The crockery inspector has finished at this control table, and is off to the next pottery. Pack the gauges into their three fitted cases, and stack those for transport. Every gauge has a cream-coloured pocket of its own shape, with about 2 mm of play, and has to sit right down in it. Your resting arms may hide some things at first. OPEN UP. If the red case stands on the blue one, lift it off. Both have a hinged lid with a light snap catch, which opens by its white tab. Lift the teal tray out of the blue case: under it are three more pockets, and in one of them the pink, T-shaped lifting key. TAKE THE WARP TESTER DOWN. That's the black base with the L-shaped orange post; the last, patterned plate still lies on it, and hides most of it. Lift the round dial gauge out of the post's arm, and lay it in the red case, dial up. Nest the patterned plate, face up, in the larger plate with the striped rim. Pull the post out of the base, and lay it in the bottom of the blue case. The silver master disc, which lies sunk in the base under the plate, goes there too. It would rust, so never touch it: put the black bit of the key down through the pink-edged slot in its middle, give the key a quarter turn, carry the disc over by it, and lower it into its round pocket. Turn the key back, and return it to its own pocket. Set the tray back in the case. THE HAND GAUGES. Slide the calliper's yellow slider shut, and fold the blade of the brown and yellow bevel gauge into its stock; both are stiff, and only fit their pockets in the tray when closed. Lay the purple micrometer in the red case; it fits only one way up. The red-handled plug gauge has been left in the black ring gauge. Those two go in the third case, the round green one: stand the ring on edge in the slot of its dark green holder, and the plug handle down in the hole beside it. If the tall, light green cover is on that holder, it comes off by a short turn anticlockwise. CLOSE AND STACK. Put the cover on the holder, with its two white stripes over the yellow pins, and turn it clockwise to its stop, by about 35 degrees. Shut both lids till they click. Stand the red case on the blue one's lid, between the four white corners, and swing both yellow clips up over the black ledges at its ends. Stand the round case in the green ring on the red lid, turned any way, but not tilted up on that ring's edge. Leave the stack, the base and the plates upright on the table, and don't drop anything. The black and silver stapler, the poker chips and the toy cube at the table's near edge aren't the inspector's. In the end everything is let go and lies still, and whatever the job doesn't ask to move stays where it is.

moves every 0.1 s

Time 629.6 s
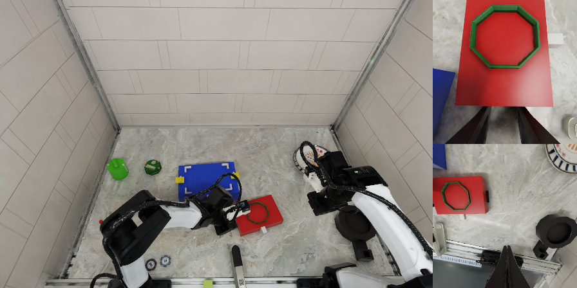C549 R584683335496599517596500526000 L520721339556581517529501404040

L494500496
L496500497
L498500497
L499500498
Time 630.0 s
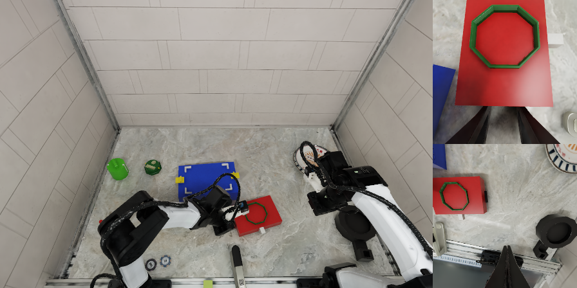C549 R584683335496599517596500526000 L518721338555582517528501404040

L499500498
hold
hold
hold
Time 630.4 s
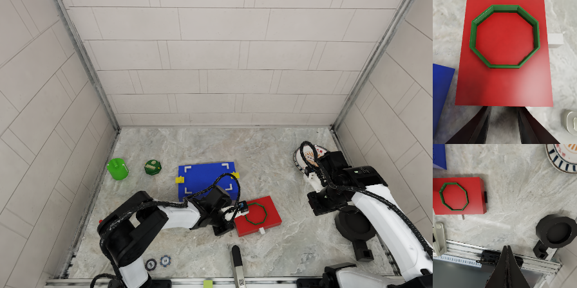C549 R584683335496599517596500526000 L518721338555582516528501404040

hold
R496504503499492502500
R493508505499484503500
R489513508498476504540
R487517509497472505540
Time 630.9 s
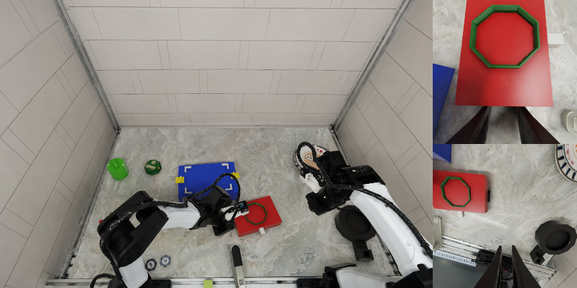C549 R583685336493599515592501540027 L518721338555582516528501404040

R486518510497471507540
R485518510498470508527
R485518509499469509519
R484518509499469509507
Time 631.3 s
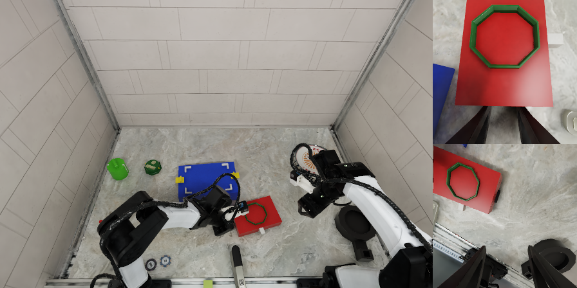C549 R580690339485598508577506563066 L518721338555582516528501404040

R484518509500469510500
R484518509500469511500
R484518508501469512500
R484518507501470512500
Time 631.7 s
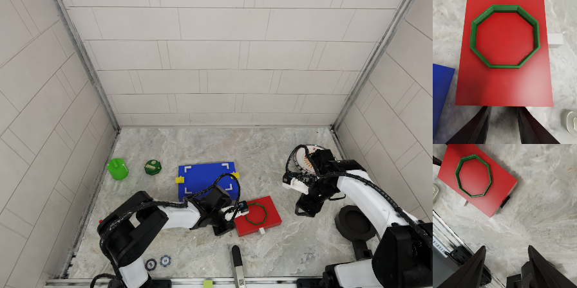C549 R578696342476597503556511582066 L518721338555582516528501404040

R483518506502471513500
R484517506502471513500
R484517506503472514500
R484516505503473514500
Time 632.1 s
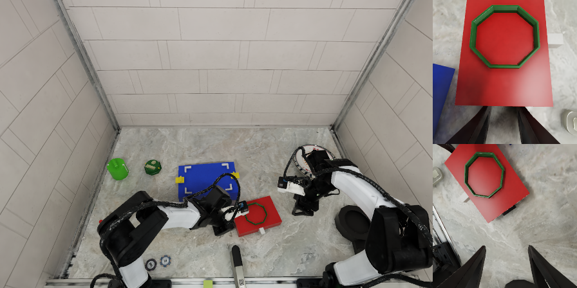C549 R575702345468595498531513594066 L518721338555582516528501404040

R483515506504473515500
R483515505504474515500
R484515505505474516500
R484514506506475516500
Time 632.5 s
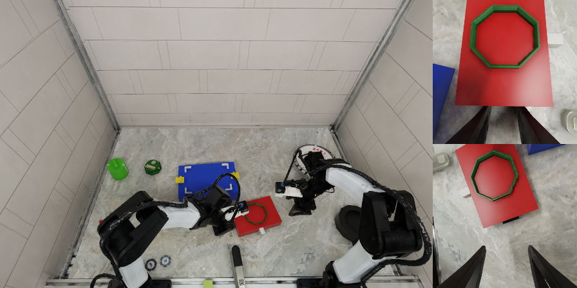C549 R572708348460591493505510599066 L518721338555582516528501404040

R487508504504482514500
R487507504504483513500
R488505504504485513500
R488505504504486513500
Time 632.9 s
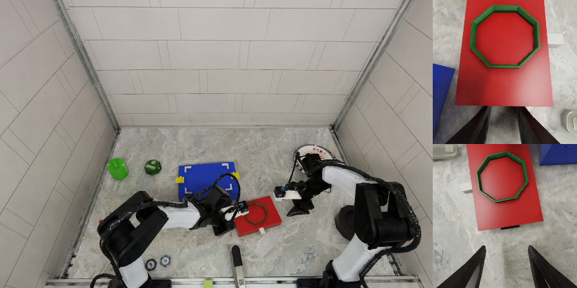C549 R569712349454588489487505599066 L518721338555582516528501404040

R490502504503490511500
R491500504502492510500
R491501503500493509500
R492503502499494508500
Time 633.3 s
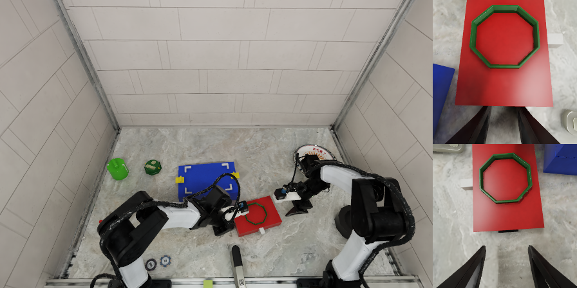C549 R568714350450586488478501598066 L518721338555582516528501404040

R492504502498495508500
R493502501498496508500
R494499501498497507500
R494497501498499506500
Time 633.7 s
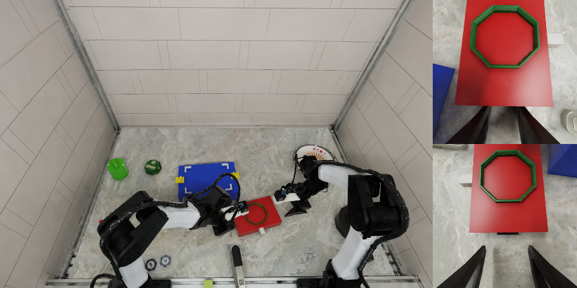C549 R568716350449585486473500596066 L518721338555582516528501404040

R495496500498500506500
R495496500497500505500
R495496499497500505500
R495496499497501505500
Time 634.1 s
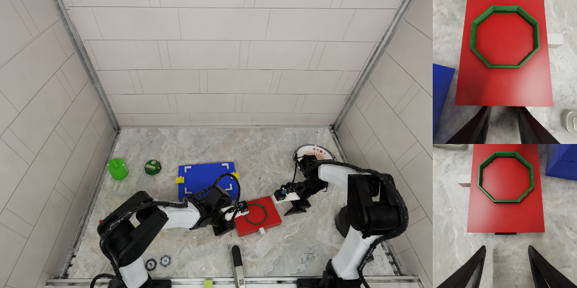C549 R567716351448584487473498596066 L518721338555582516528501404040

R496496497496501504500
R497497496496501503500
R498498496497500502500
R499499496
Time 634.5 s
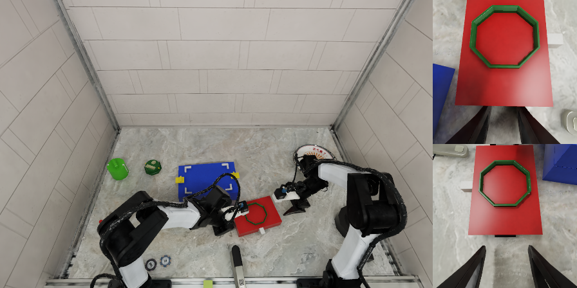C549 R566715351445582485473500596066 L518721338555582516528501404040

R500500498
hold
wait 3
R497505501501500499500
R494509502502501499500
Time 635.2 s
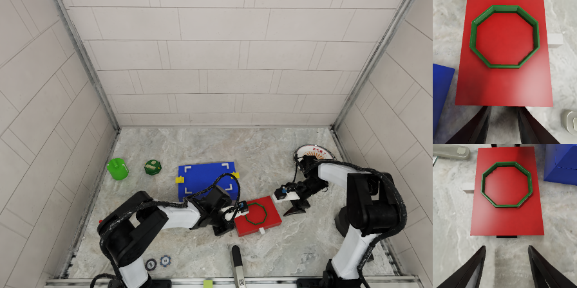C549 R566715351444582484473500596066 L518721338555582516528501404040

R492512503
R492512501
R493512497
R494512495
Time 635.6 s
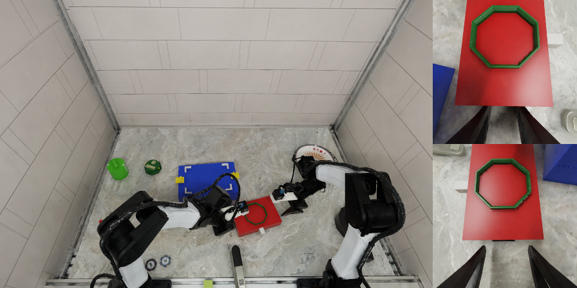C549 R565718351445582486474499596066 L518721338555582516528501404040

R494512494499500499500
R493511494
R493511494
R494510494
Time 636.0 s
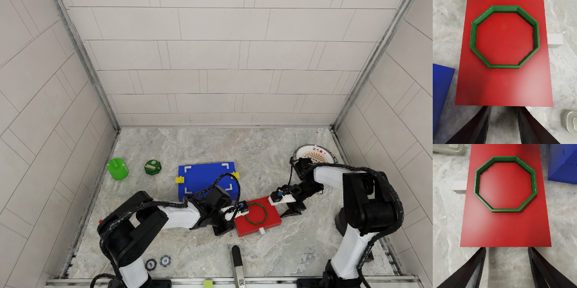C549 R563720350445582485473500596066 L518721338555582516528501404040

R496508495
R497506497
R498505498
R498505497
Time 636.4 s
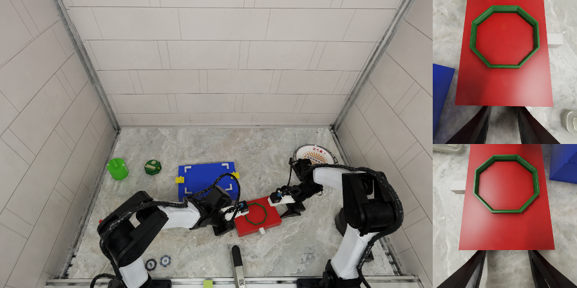C549 R563720350445582485473499596066 L518721338555582516528501404040

R498505497
R498504497
R499502499
hold
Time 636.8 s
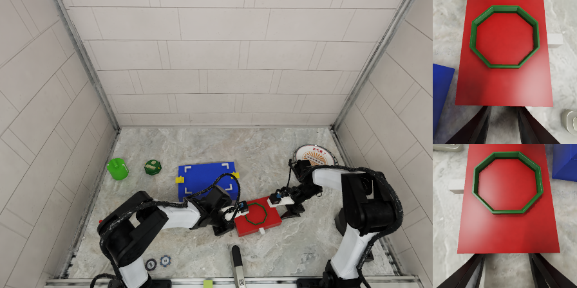C549 R563721349445582485474500596066 L518721338555582516528501404040

hold
hold
R499500499499499500464
R499500499499499500464
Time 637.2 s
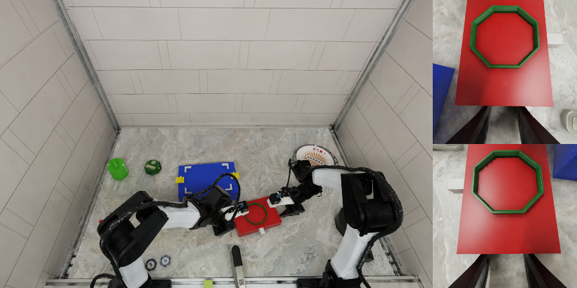C549 R563722349446583485474500596050 L518721338555582516528501404040

R499499499499500501480
R499499499499500501491
R499499499499500501491
R499499499499500501491
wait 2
R499488496498500501490 L497493498499500501490
R499478493496500500490 L494485495497500503490
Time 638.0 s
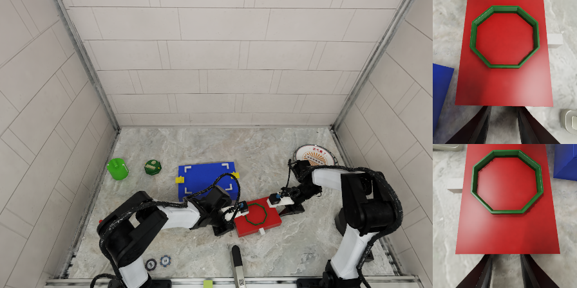C549 R562721348446582484474502596040 L518721337555582514528499404040

R492465494496502501490 L485473494497502505490
R485453501499503503490 L478463498499504507490
R477449507502505503490 L470459503502506507490
R472450511504507503490 L466460505504508507490
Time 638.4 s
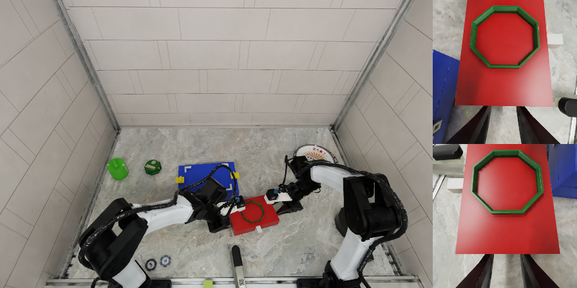C549 R557712347443580480474506596040 L512710336553584510527495404040

R468457512504508504490 L463466506504509506490
R467461514504509504490 L463469507503510506490
R477470514504508503490 L473478506503509505490
R476470518505508502490 L473479510504510504490
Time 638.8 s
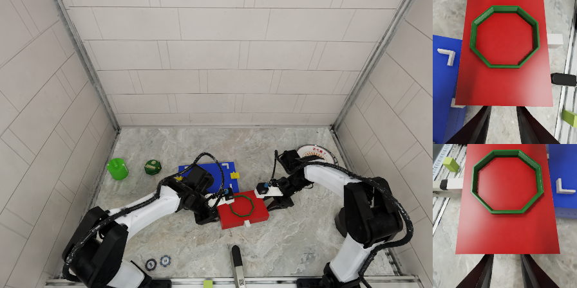C549 R547705347441578481478507597040 L502701338551586506523493403040

R473470521506508502490 L471478514505510503490
R477472522506508502490 L476481512506510502490
R475472525507507502490 L474480516507510502490
R473474527506507502490 L472480519506510501490
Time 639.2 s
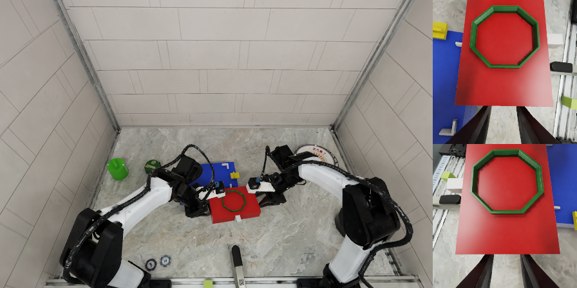C549 R539700349440578483481507598040 L494696342550586505520493402040

R478476526506507502490 L478483518506510501490
R478479530505507501490 L478486523506510501490
R479483531504507500490 L478488527505510499490
R481484530504506499490 L482490525505510499490
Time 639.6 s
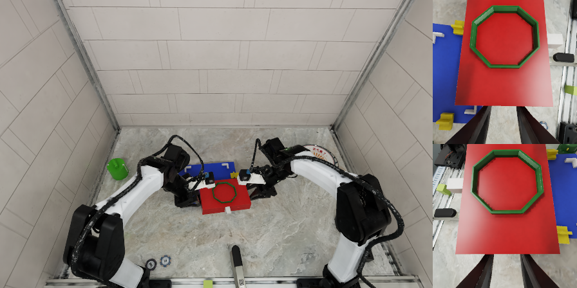C549 R531696355439578485484506598040 L485692348550587504517494402040

R481485532504506498490 L482491528506510498490
R483485532504506498490 L482491532506509498490
R486487530504506498490 L486493530506509498490
R486489533505506497490 L486495534506509497490
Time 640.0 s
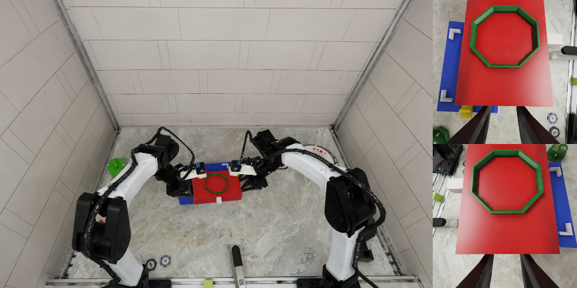C549 R524694362439578487486506599040 L479690357551586503515494401040

R486491534504505496490 L486498536506508496490
R488492533505505496490 L488498535507507496490
R489497533505504496490 L489503536508506496490
R492499530505504496490 L492505533507506496490
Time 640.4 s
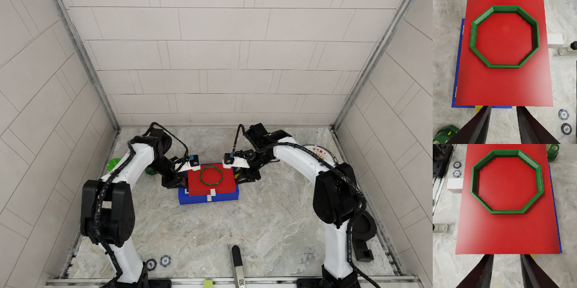C549 R520694370441580488488506599040 L474692366553585502513495401040

R492500531506504497490 L493506535508506496490
R495499525506504497490 L496504529508506497490
R497501519505503498490 L498506522507504497490
R497501517506502498490 L499507519507503497490
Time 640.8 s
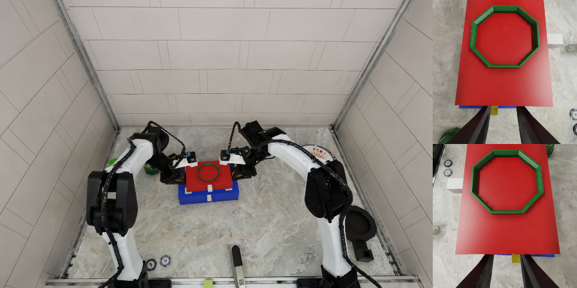C549 R518696375442581489489506599040 L472695371555584502512494401040

R497503517506502499490 L499509518507503498490
R497504517507502499490 L500509518507503498490
R498503517507502499490 L500509518507502498490
R498502516507502499490 L500508517507502498490
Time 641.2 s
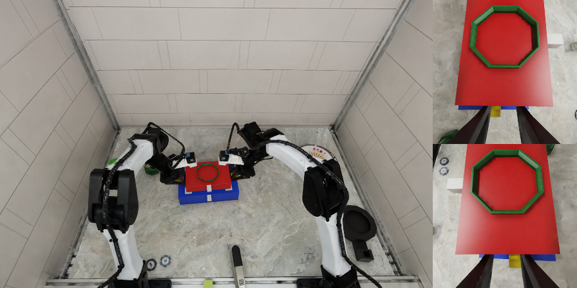C549 R517699376443581489490506599040 L471698372555584502511494401040

R498502516507502499490 L500509517507502498490
R497502516507501499490 L500510516506502498490
R497502515507501499490 L500509515506501498490
R498499513506501499490 L501507514506501498490
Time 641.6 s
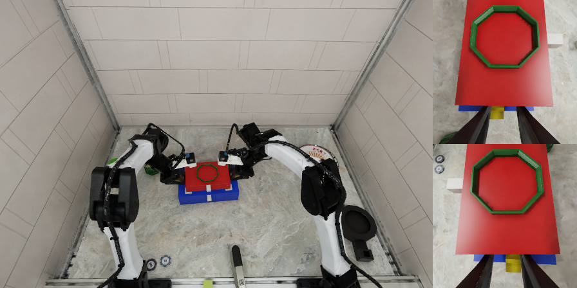C549 R516701378443581490490506599040 L471700374555584502511495401040

R499496512507501500490 L501504512506501498490
R499495512507501500490 L502503512506501498490
R499495511506501500490 L502502512506501498490
R499495510506501499490 L502502511506501498490
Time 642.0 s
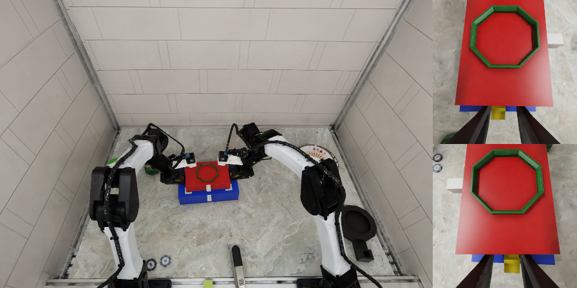C549 R516701379443581491490504599040 L471700375555584503511496401040

R500495509505501499490 L502502510505501498490
R499495507504501500490 L502501507503501498490
R499495505 L502501505
R499496502 L501500502
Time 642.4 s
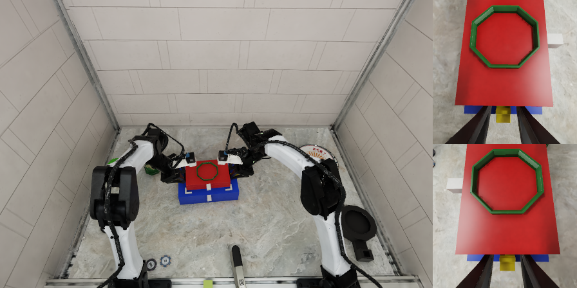C549 R517702380444583494491501600040 L471701377556583505510499401040

R499496501
R498495501
R498495500 L500498500
R498495500
R498496500
R498496500
R498496500
R498496500
R498496500
R498496500
R499496500
R499496500
R499496500
R499496500
R499496500
R499497500
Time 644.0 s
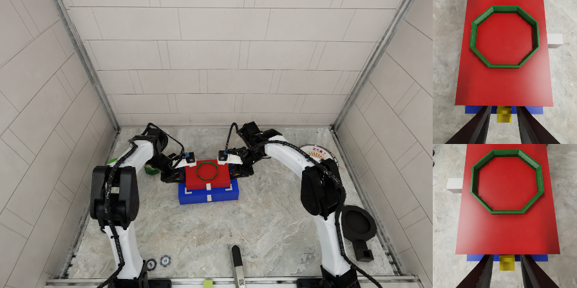C549 R517701380444583494491501600040 L471701377556583506510500401040

R499497500
R499498500
R499498500
R499501500 L500503500
R498504500 L500506500
R498507501 L500509500
R498508501 L500510500
R498508501 L500510500
R498508500 L500510499
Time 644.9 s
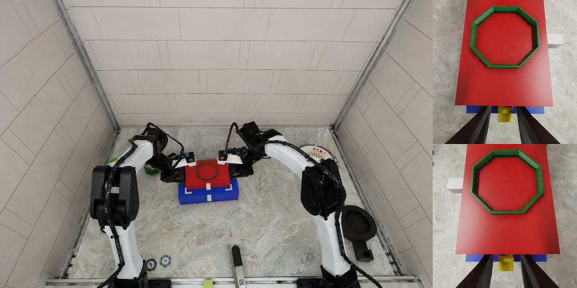C549 R516701381444582495491500600040 L471701377556583506510500401040

R499507499 L500509498
R499508499 L500509498
R499507499 L500509498
R499506499 L500508498
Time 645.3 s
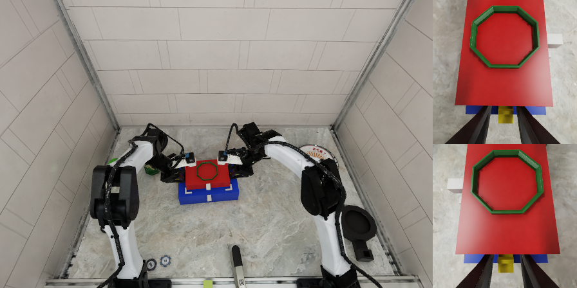C549 R516702381444582495491500600040 L471702377556582506510501401040

R499504499 L500506498
R499503500 L500504498
R498502500 L499503499
R498502500 L499502499
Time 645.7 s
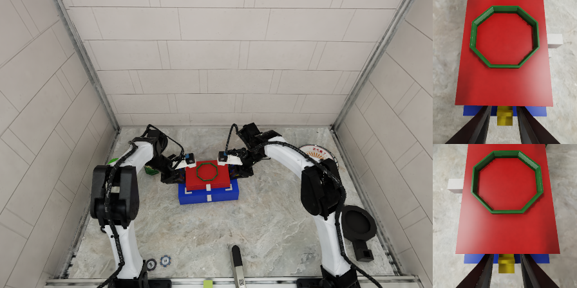C549 R516703381444582495491500600040 L471703377557582506510500401040

R498502500 L498502499
R499502500 L499501499
R499502500 L498502499
R499502500 L499501499
R499502500 L499501499
L499501499
L498501499
L498501499
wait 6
R500501500 L500502500
R501503501 L501505501501499500490
R502505500 L501507500
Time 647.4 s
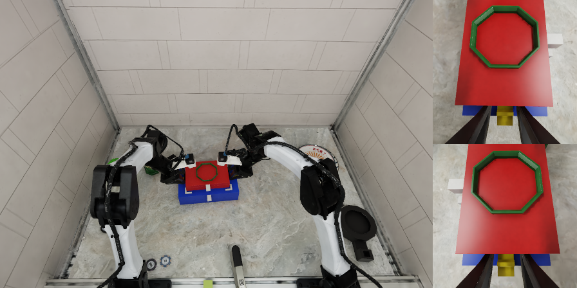C549 R516704381443582494491501600040 L470704377557582506511500401040

R502507499500500499490 L502509499500500500490
R502505499 L501507499
R502504499 L501505499
R502503499 L501504499
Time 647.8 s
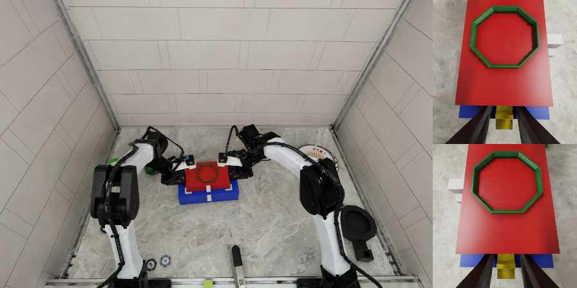C549 R516705381443582494490501600040 L471705377557582506511500401040

R502502499 L501503499
R502502499 L501503500
R502502499 L500504499
R502502499 L500503499
R502501499 L501503499
R502501499 L501503499
R502501499500501499514 L500503500500500500514
R501501499500501499510 L500503499500500500509
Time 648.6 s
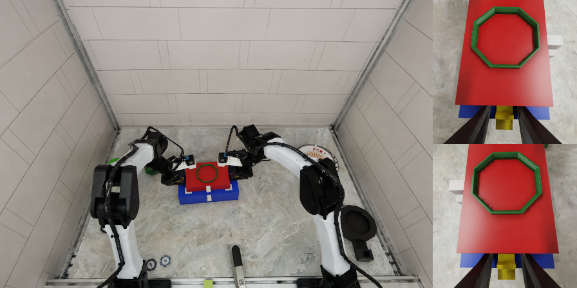C549 R516705381443582494491501600046 L471705377557582507512500401046

R502501500501500498506 L501503499500501500505
R502501498 L501502498
R502501498 L501501498
R502501499 L501501498
R502501499 L501501498
R509501499 L494501496
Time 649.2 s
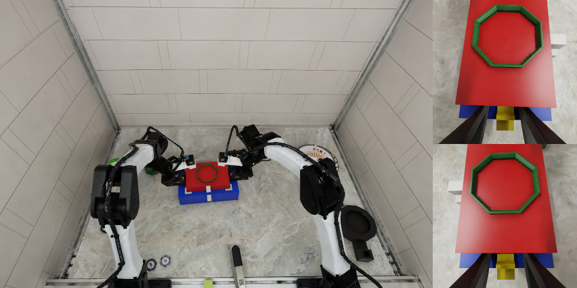C549 R516705381442581494492502600049 L471705377557582507512500401048

R514500500502498498500 L489500494500503500500
R519500500 L485500494
R522499502 L483500493
R521499503 L485500495
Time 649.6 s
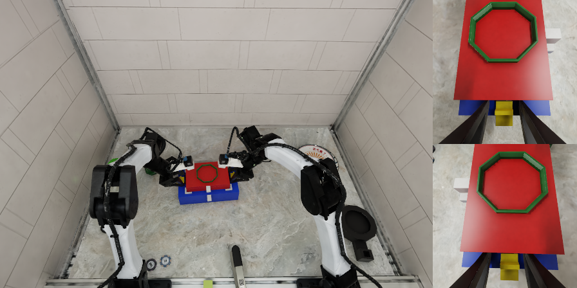C549 R517705379442581493488500599049 L469705376558581506509501400048

R522499505501501498500 L487500496
R524500505500502497500 L488501497
R527501506500503496500 L486502498
R528502506500504496500 L484502499499498501500
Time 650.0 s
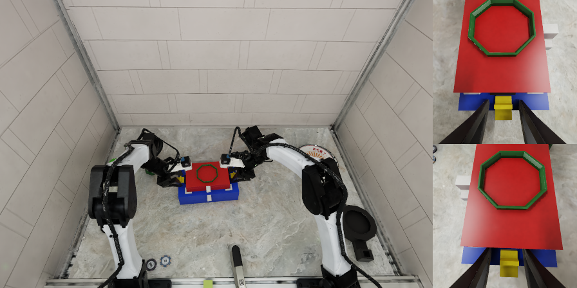C549 R518705379440580492488500599049 L467705376559581506508501400048

R528503506500504495500 L484502500499498502500
R525502506500504495500 L486502500499498502500
R522502507500503495500 L488502500500499503500
R520502506500503495500 L489502500500499503500
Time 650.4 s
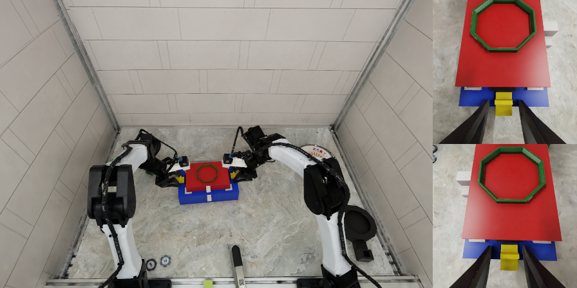C549 R520705380440580493488500599049 L466705376559580506509501400048

R520502505500503495500 L490502500500499503500
R520502505500503495500 L489502500500499503500
R520502505500503495500 L489502500500499503500
R518502504500503495500 L490502500500499503500
R513502503501502495500 L494502500499499503500
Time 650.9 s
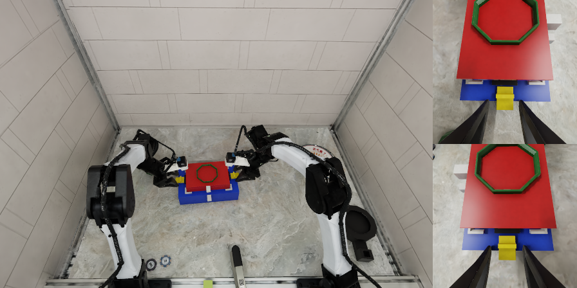C549 R523705381441581494491501600049 L463706376558581507510501401048

R507502501501501496500
R503502500
L502498500
L502498501
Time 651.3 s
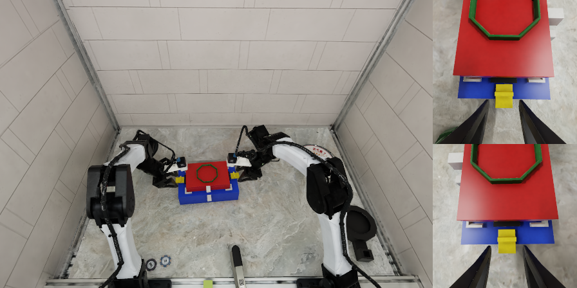C549 R526706381444583494492501600049 L462707376557582506510500401048

R498499500 L502498501
R498498500 L501498501
R498499500 L501498502
R498499500 L501498502
L501498502
L500498502
L500498502
L500498502
L501498501
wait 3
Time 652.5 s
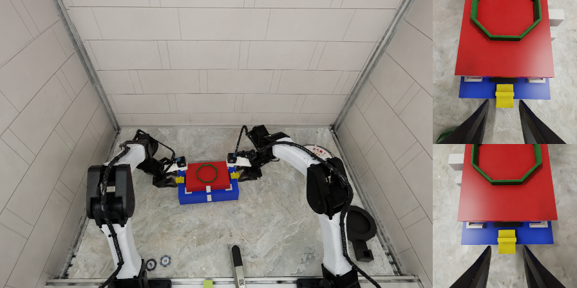C549 R525706381444583495491500600049 L462706376556582506511500401048

R500500501500500501476 L500499501501500500476
R500500500500500501476 L500499500501500500476
R500500500500500501487 L500499501501500500487
hold
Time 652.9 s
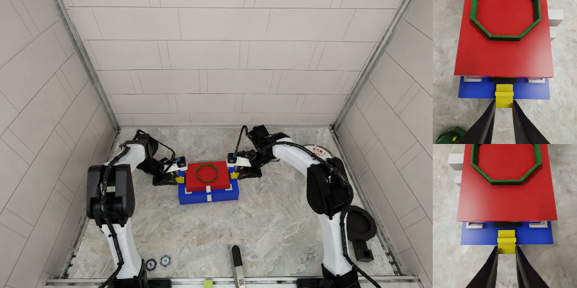C549 R525706381444583495491500600026 L462706376557582506511500401026

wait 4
L501495499
L502492498499500500500
L503489498
L504486499
L505485499
L507483500501500499500
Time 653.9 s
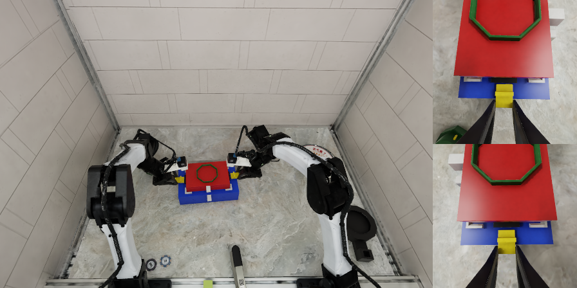C549 R525706381444582495491500600026 L462706376555583506511499401026

L509481501
L511479502
L511479502502500497500
L511480502502500496500
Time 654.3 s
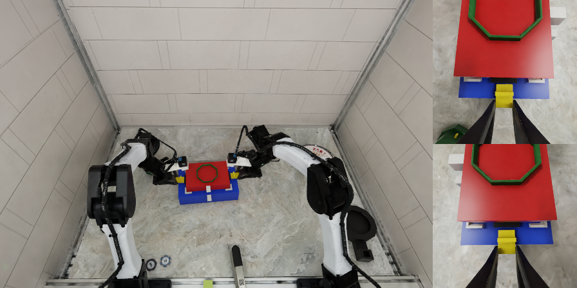C549 R525706381443582495491500600026 L462706376553584505511499401026

L511480502502500496500
L511480502502500496500
L511480502502501495500
L511480502502500495500
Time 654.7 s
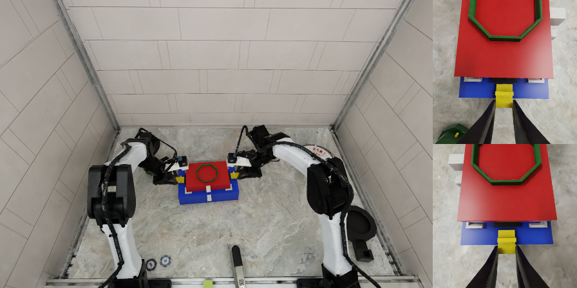C549 R525706381443582495491500600026 L463705376553585505511499401026

L510482501503500495500
L509485501503501495500
L508490501503501496500
L504496501501501497500
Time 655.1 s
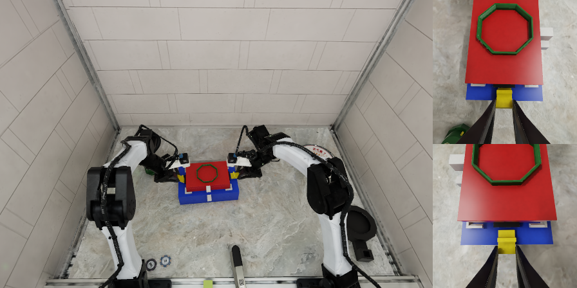C549 R525706381443582495491500600026 L465701376555583506511500401026

hold
hold
R500497499499500499500 L505497501
R499493498 L510494501499499499500
